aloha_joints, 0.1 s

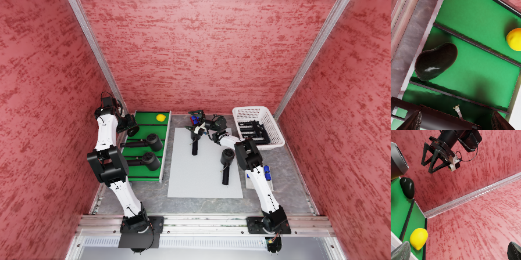R joints 25 150 111 66 -57 -48, 503 93 212, 7 97 24, 30 -25 92, 90. L joints 20 114 111 -60 13 -9, 467 429 197, 49 -6 -87, 35 -90 26, 65. Camera -119 57 893, 63 0 -78, 0 -100 1
[0.345, 1.988, 1.943, -1.050, 0.224, -0.154, 0.72, 0.443, 2.624, 1.939, 1.155, -0.993, -0.833, 0.99]

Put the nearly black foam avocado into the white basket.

[0.383, 2.179, 2.135, -1.203, 0.272, 0.425, 0.73, 0.447, 2.642, 1.955, 1.180, -1.017, -0.837, 1.00]
